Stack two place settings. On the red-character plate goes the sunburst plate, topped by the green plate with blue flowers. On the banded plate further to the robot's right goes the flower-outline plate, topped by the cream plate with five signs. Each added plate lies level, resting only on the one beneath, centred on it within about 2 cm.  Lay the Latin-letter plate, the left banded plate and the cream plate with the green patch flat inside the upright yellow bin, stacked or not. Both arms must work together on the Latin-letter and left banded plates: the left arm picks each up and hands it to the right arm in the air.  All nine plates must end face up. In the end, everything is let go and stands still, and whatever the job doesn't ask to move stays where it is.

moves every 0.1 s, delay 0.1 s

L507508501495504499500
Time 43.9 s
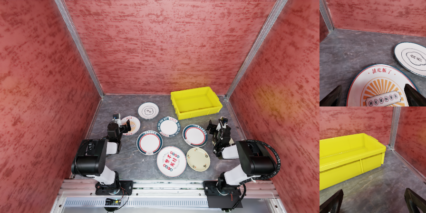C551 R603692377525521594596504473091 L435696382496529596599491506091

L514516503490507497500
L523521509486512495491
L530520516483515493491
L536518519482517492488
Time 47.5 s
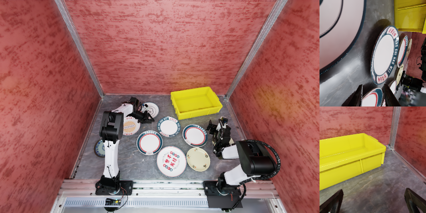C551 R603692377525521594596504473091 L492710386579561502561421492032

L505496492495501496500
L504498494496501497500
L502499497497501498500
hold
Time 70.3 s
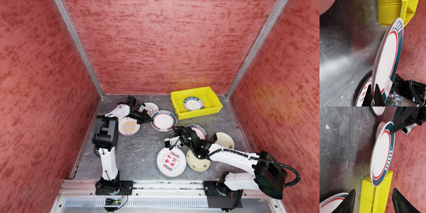C551 R524687354458551575477414545053 L493696378584555505554416506005

L501498500
R499501499
hold
hold
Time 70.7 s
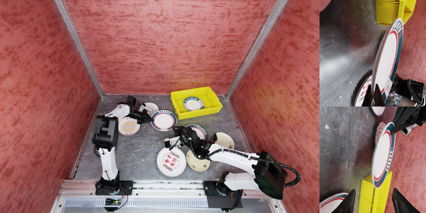C551 R524687354458551576477414545053 L493695378584554505553416506005

R496505500496499500500
R493509500492499499500
R486508508491499500500
R480506516491500501500
R481506521495501501500
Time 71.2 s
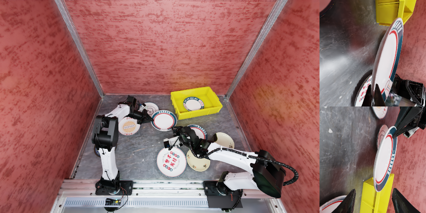C551 R522688354457553573476415548053 L493695378584554505553416506005

R485509522
R493513520
R495513519499503500500
R497508514499503500493
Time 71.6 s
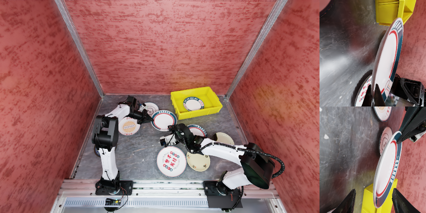C551 R518693358457557570475418551053 L493695378584554505553416505005

R498504510499502500493
R498500509499502501486
R498499509500502501490
R498499509500502501483
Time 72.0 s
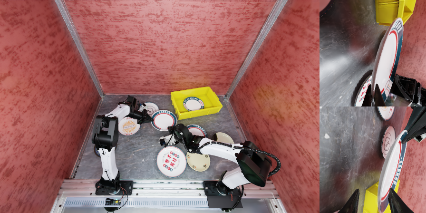C551 R517695358458558570474418552040 L493695378584554505553416505005

R498499509500502501488
R498499508499502501494
R498500508
R499500507
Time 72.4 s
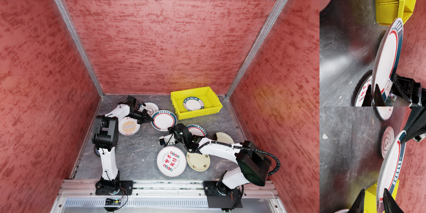C551 R517695359458557570475418551026 L493695378584554505553416505005

R501501504
R501501501499501500490
R500501500500500500490
R500501500500500500494
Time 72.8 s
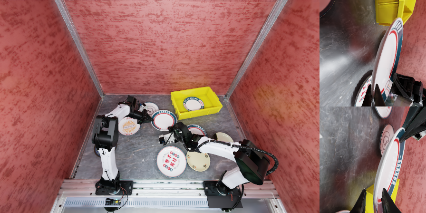C551 R517694361459557571476418552019 L493695378584554505553416505005

hold
hold
hold
R500500500500500500484
R500500500500500500484
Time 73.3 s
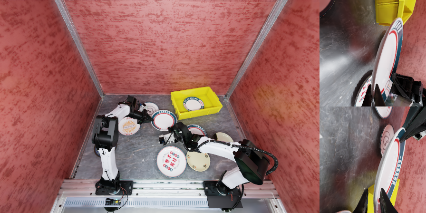C551 R517694361459557571476418552011 L493695378584554505553416505005

R501501499500500499495
R501501499500499498495
R500501499500499498495
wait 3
R500500499
L499500500500499500518
L499500499499500500518
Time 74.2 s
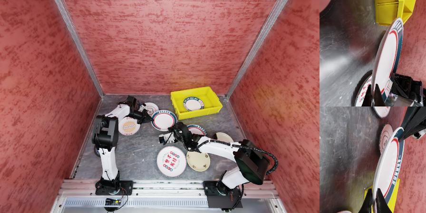C551 R517694361459557571477418552005 L493695378584553505553415505006

L498500498499500500514
R499497501 L497500496
R499497501 L490496494497500501500
R499497501 L483492492497501501500
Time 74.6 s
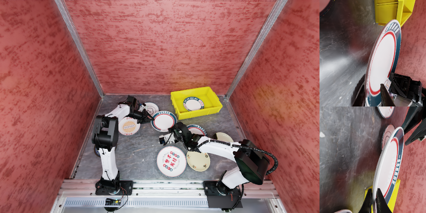C551 R517695361459559570474419553005 L493695378585553505553415505022

R499497501 L472488495497500503500
R499497501 L462486498499498505500
R503496499 L466494502500493509500
R506494497500503501495 L472505502501489512500
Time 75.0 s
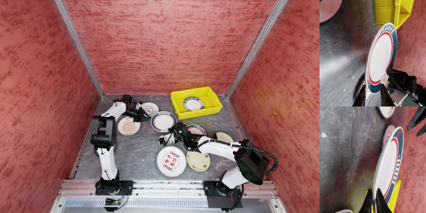C551 R517696360459559569474420553005 L486691380584554507554416505022

R510490501500505501495 L479516496499485516500
R513486504499507501495 L479524492496480519500
R515475514500510501495 L477528492495477519500
R516464524502513502495 L476528493496475519500
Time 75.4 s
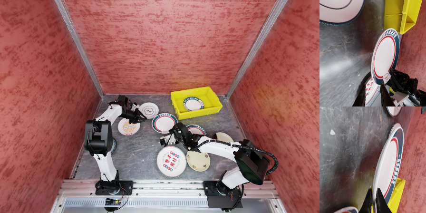C551 R519698359462564567472423557005 L479692377577562516561422513022

R520457533503516503495 L475527495497473517500
R523458535503517503495 L474526496498472516500
R520471524502514502495 L478520502499478512500
R523478524501514501495 L477518503500477511500
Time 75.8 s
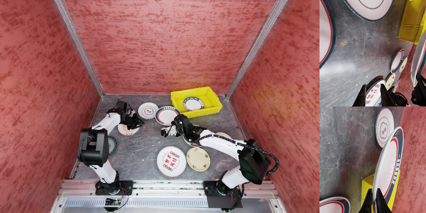C551 R523687368469562572480422559005 L474697372564572528565430530022

R525484526500515500495 L476519502501475511500
R530484533500518501495 L473521495501471510505
R532485537501520501495 L471519496502470509505
R534490535501520501495 L469516499504468508500
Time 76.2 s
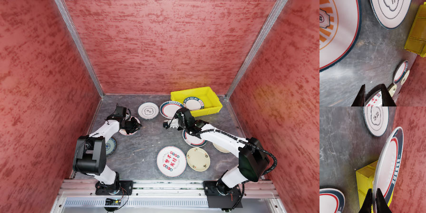C551 R530682377479563575488422562005 L469702368552576539562435543025

R535496534501519500495 L468514501505468507500
R537500532501519500495 L468513500506467505500
R538501532501520500495 L467512500507467504500
R539500531501520500495 L467510500508467502500
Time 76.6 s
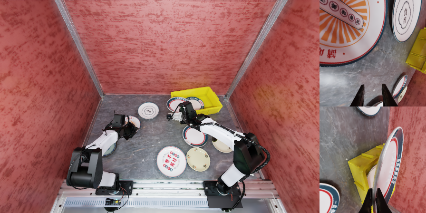C551 R540683387492564576499423564005 L462705364538576553551435556026

R540499531501520500495 L467508500509467501500
R541499529502520500495 L467506499510467500500
R542500527502520500495 L467505499511468499500
R531499518502515499495 L472502502509474500500
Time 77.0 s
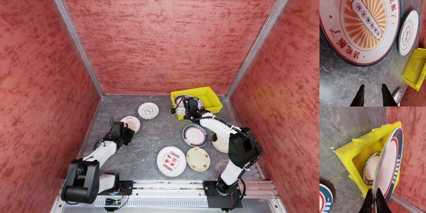C551 R551685396505566575510425565005 L455708360524572565535431564026

R529498516502514499495 L473501502509476500500
R527497514502513499495 L475500502509478499500
R527497516502513500495 L476502498509479499500
R525497513503511499495 L479502500507482500500
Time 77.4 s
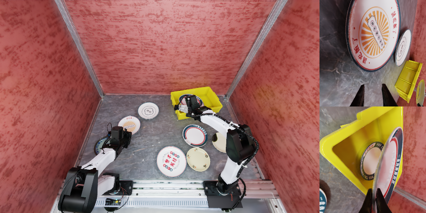C551 R558686401514566574516425564005 L450709358514567573521426564026

R522497510503510499495 L480501500507483500500
R518497508503508499495 L480501499507484500500
R517496509503508499495 L480503497506484500500
R517496510503508499495 L481503497506485500500
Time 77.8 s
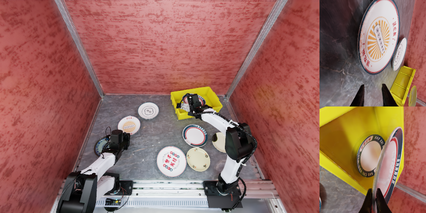C551 R563687403518567572520425564005 L448709356509564577511423563026

R516495509503508499495 L482502498505486500500
R516495507502508499495 L482501499506487500500
R516496505502508499495 L481499500506486500500
R516497504502508498495 L482499500506487501500
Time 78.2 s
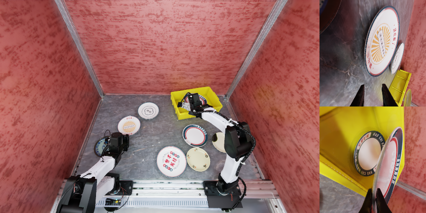C551 R565688405520567572522426563005 L446710355505561579505421561026

R515497503502507498495 L483499501505488502500
R512496503502506498495 L485500501504490502500
R510495503502505498495 L487501501503492503500
R510494504503505499495 L488501501502493503500
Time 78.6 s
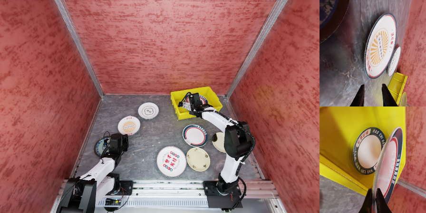C551 R567688405522567571523426563005 L444710355502559581501419559026

R509494504503505499495 L488501501502493503500
R509494504503505499495 L488501501502493503500
R508495503502504499495 L490502500502494503500
R505496502502503499495 L492502500501495502500
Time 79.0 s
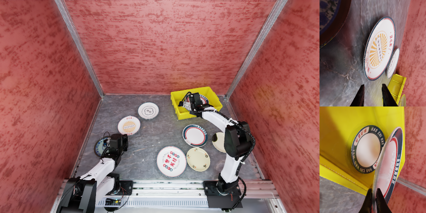C551 R568688405524566571525425562005 L443709355499558582500418558026

R502498501 L495501500500497501500
L498501501
L499501500
hold
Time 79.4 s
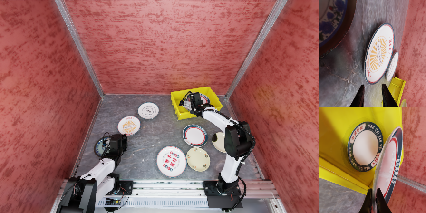C551 R570687406527565571525424560005 L441710355495557582499418557026

hold
hold
R498509502495499502495 L502501509504501500500
R497518503491498504495 L503503517508501500500
R498527512487499506495 L503513516505501500500
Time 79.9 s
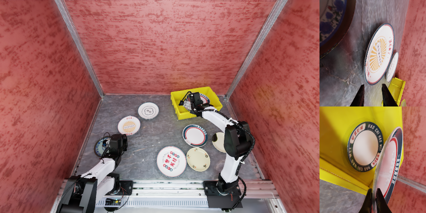C551 R569687407527566571526425561005 L441710356495556582499417556026

R499534517484499508495 L502520510502501500500
R499531520486500507495 L501509506503500500500
R498527517489499506495 L501500504503500500500
R496521511493498504495 L500495503503500500500
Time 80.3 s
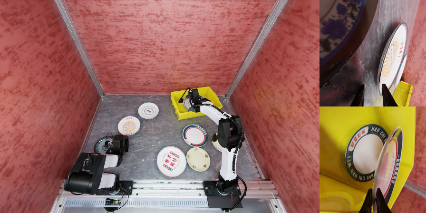C551 R570695415525573563530432567005 L442719357495559580499419559026

R494517510496498504495 L500496502
R495516507497498503495 L500497501
R496516506497499502495 L500497501
R498513501496499502495 L500497501
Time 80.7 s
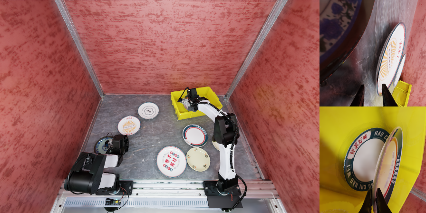C551 R569701419524575561531434569005 L442718358495558581499419559026

R498508499496499503495 L500497501
R499504497497498503495 L501497507502501500500
R499502496497498503495 L501497514503501500500
R499503496497498503495 L501500517
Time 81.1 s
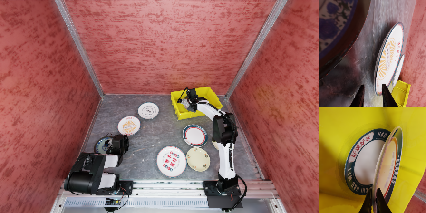C551 R569703420524576560531435570005 L442718358495557582499418558026

R498503496497498502495 L502502519
R498508491492497503514 L501500519501501501500
R499513487486496504505 L500501517
R500514487485497504506 L499502511500500501490
